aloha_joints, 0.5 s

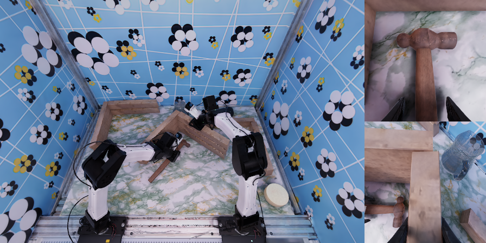R joints 16 115 94 -32 -23 -32, 483 -104 145, 42 52 -74, 81 -59 4, 35. L joints -41 114 66 -6 -2 -2, 363 1 20, 45 -34 -83, -61 -79 -1, 54. Camera -118 -59 882, 64 1 -77, 1 -100 -1
[-0.711, 1.996, 1.147, -0.108, -0.040, -0.040, 0.59, 0.273, 2.012, 1.633, -0.556, -0.407, -0.561, 0.37]

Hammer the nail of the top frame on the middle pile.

[-0.711, 1.996, 1.147, -0.108, -0.038, -0.039, 0.00, 0.272, 2.016, 1.630, -0.556, -0.402, -0.560, 0.00]
